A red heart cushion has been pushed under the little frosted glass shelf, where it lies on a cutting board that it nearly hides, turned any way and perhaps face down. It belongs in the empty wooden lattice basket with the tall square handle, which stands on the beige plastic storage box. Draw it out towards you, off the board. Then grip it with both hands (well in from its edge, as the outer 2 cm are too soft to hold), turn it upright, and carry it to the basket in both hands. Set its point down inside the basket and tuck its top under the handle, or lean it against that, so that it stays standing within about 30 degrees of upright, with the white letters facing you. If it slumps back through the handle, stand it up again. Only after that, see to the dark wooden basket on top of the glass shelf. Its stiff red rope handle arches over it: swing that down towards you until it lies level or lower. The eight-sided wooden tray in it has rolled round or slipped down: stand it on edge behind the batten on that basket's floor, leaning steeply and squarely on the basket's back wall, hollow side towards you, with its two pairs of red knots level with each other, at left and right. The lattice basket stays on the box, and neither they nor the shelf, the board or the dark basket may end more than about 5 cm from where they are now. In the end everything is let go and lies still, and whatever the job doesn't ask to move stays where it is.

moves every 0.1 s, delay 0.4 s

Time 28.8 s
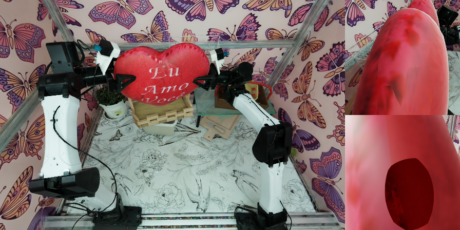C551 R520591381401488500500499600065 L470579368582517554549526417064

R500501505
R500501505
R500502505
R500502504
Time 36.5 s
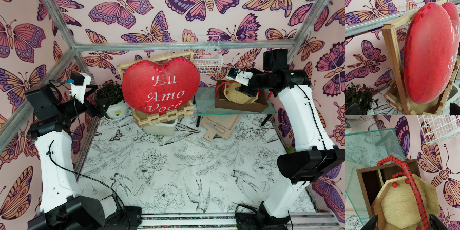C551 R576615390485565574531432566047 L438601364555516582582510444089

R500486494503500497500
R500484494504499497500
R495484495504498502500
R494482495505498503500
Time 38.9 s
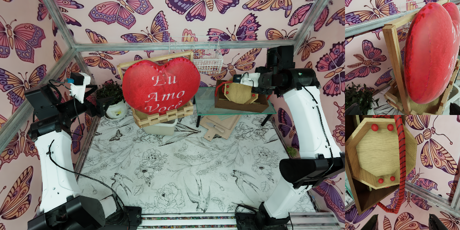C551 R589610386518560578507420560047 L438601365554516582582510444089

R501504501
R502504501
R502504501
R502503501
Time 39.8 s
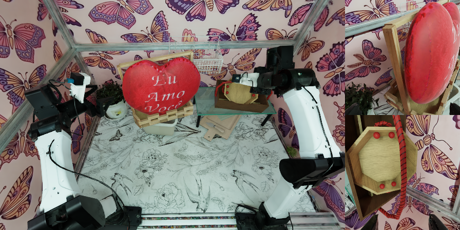C551 R588610387515560578508420560047 L438601365554516582582510444089

R501502501
hold
hold
hold
hold
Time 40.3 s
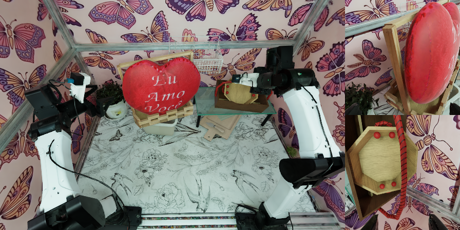C551 R588610387515561578507421560047 L438601365554516582582510444089

R501508511
R502516522500501500500
R503524533
R503527538501502500500
R504516529503502500500
R505510527505501500500
R506508528505501500500
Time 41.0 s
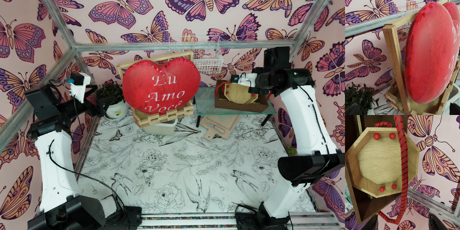C551 R587615392515562577507422562047 L438601365554516582582510444090

R508513531504501500500
R508520532
R505513520503501500491
R503502508506500500491
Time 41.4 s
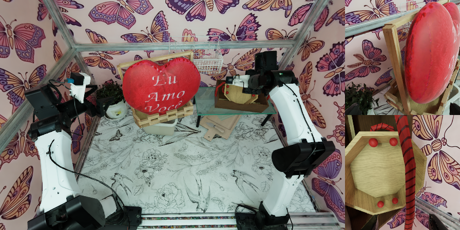C551 R588622400516561577507421561047 L438601365554516582582510444090

R500492492509500500488
R499487480510500500493
R497479469511500500493
R496478467513500500500
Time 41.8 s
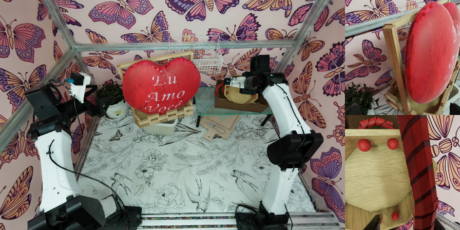C551 R590633408517563576507422563038 L438601365554516582582510444090

R495484466514501499500
R493489466516501499500
R493495468517501499500
R494498471519501499500
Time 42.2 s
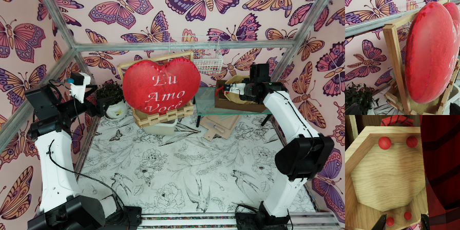C551 R590636400517561578507421560029 L438601365554516582582510444090

R496492481517501500500
R497495487518501500500
R497499490519501500500
R498500489517501499500
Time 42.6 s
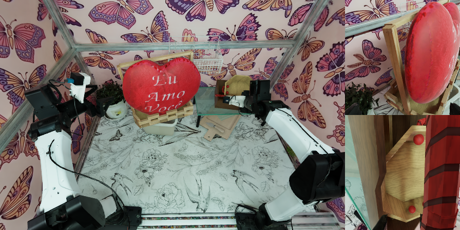C551 R588644387518555582505417555029 L438601365554516582582510444090

R498502493516500499500
R498497499517500500500
R498497500517501500500
R498494500514501500500
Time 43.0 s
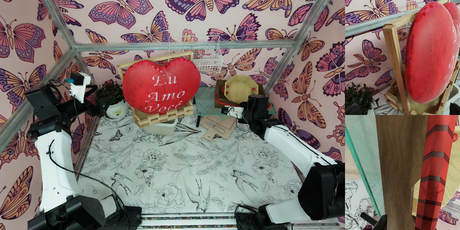C551 R587653381518548586504412548029 L438601365554516582582510444090

R498492503513500500500
R499494504511500500500
R499498504510500500500
R499501504508501500500
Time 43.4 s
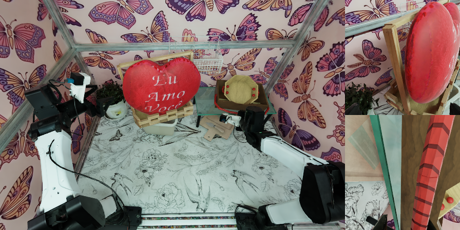C551 R587658380519539590503408540029 L438601365554516582582510444090

R500501503507501500500
R500501502506501500500
R499501502506500500500
R499502501505500499500
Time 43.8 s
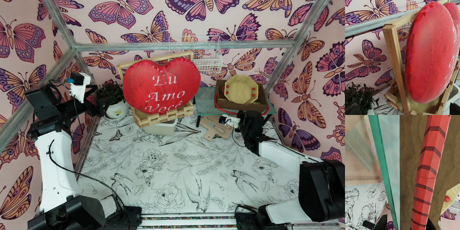C551 R587660381519533593502406533029 L438601365554516582582510444090

R500500501504500499500
R500498500
R500496500
R500496500
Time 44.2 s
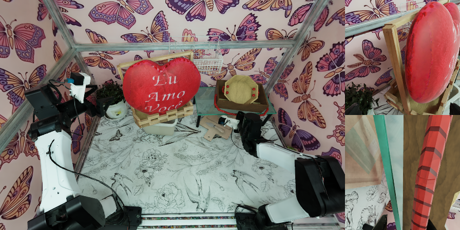C551 R587662382519529594502404530029 L438601365554516582582510444090

R500497500
R500497500
R500498499
hold
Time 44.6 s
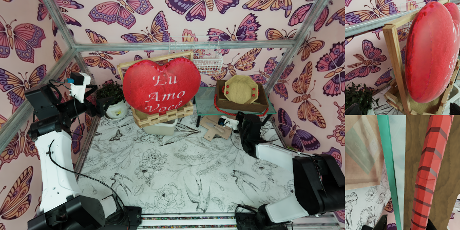C551 R587662382519528594501404529029 L438601365554516582582510444090

hold
R499498500
R499498500
hold
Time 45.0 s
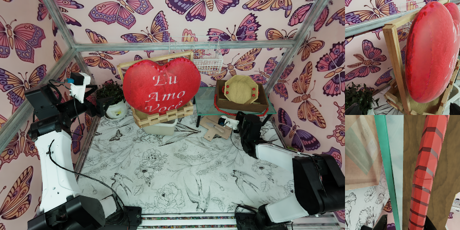C551 R587662382519527594501404527029 L438601365554516582582510444090

hold
hold
R498493488500500501507
R496487475500500501507
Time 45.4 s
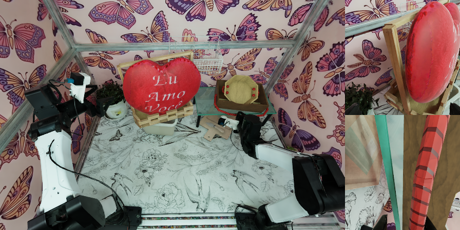C551 R587662382519527594501404527029 L438601365554516582582510444090

R499473469498500506509
R504461470497500512505
R511458481495499519500
R512461490492497524500
R514467498489496527500
R510472500488495529500
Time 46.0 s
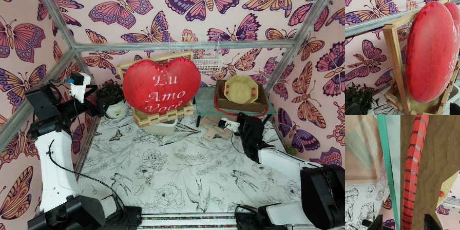C551 R585654374518526595503403526039 L438601365554516582582510444090

R508478504487494530500
R508482508487493531500
R510491518487493531500
R511499524486494532500
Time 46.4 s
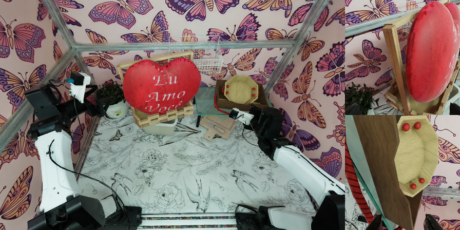C551 R592638375513531594524407527039 L438601365554516582582510444090

R510504529487494531500
R509503531489495530500
R505501523491495525500
R506500524492496524500
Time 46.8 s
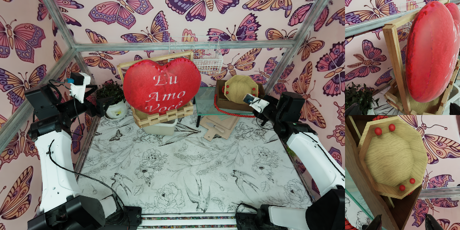C551 R599629381502538592546418533039 L438601365554516582582510444090

R508498526493496525500
R509497525493497522500
R510501524493497522500
R507501520492497521500
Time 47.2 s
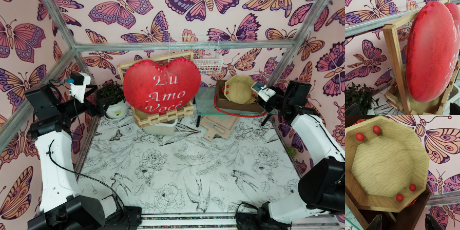C551 R604629392491544589562432540039 L438601365554516582582510444090

R506500519493497520500
R506501515493498518500
R502503506494498514500
R500504504494498512507
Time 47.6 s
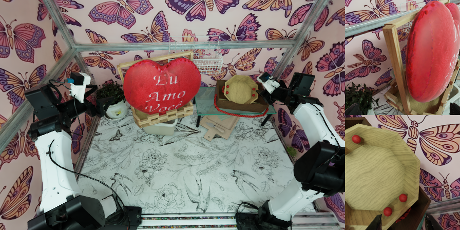C551 R609627402483544588572445542039 L438601365554516582582510444090

R499504504495498511507
R500503507495498510500
R501505507495498509500
R501506506495498509500
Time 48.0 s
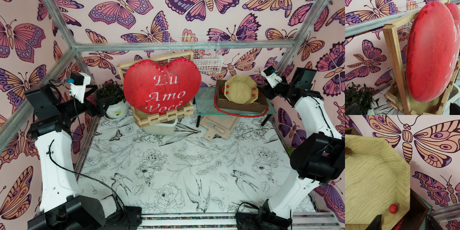C551 R611627407478544587578454543042 L438601365554516582582510444090

R501506505495499508500
R501505504495499508500
R501504503496499508500
R500504500496498507500
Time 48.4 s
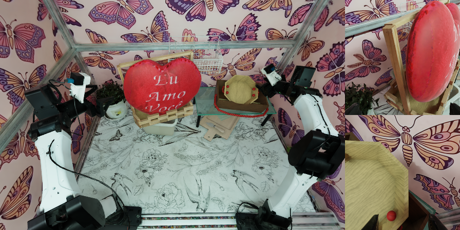C551 R612626411475544586579458544046 L438601365554516582582510444090

R500505498496498506500
R500503497497499505500
R501503497497499505500
R501503497497499505500
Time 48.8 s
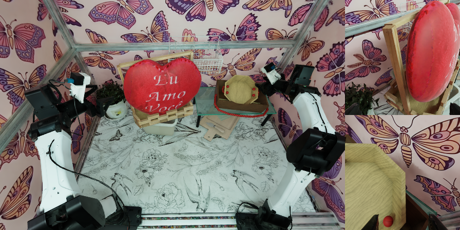C551 R612627413474544586580460544046 L438601365554516582582510444090

R501503497497499505500
R501503497497499504500
R500502498498499503500
R499502499
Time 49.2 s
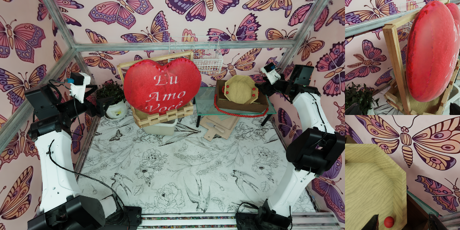C551 R612627413474544586581461545046 L438601365554516582582510444090

hold
hold
hold
hold
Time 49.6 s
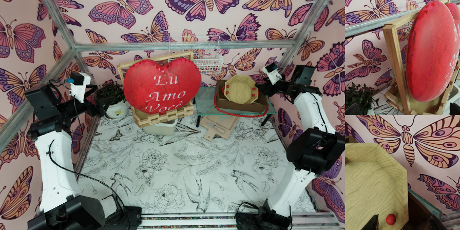C551 R612627412471545585582465546046 L438601365554516582582510444090

hold
R497503510
R494507519501499498500
R491511525
R489515526
R486514523499500498500
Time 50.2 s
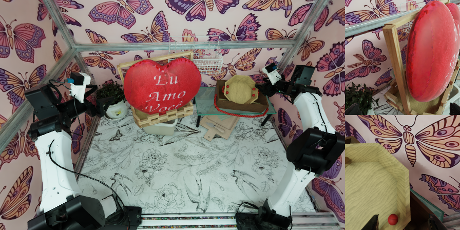C551 R612627413471545585582466546046 L438601365554516582582510444090

R488511520
R493507513
R496506511499502498495
R496506511499502498495
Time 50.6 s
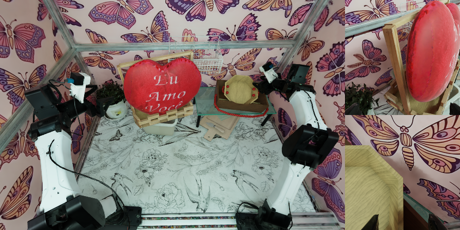C551 R611631421470544584581465547046 L438601365554516582582510444090

R495506511
R494508508
R494509507
R495508507
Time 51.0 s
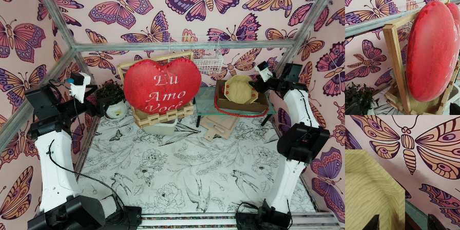C551 R609632425470544585580464547042 L438601365554516582582510444090

R495507508
R495507509
R495506507
R496506505499502499495
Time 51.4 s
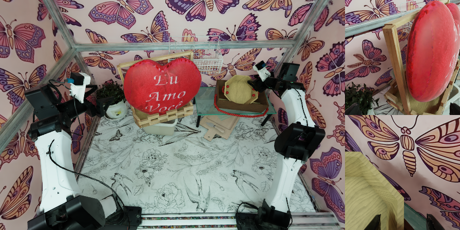C551 R608634427470544584580464548042 L438601365554516582582510444090

R497505502498502499495
R497504502499502499494
R497504502499501499494
R497504502499501499495
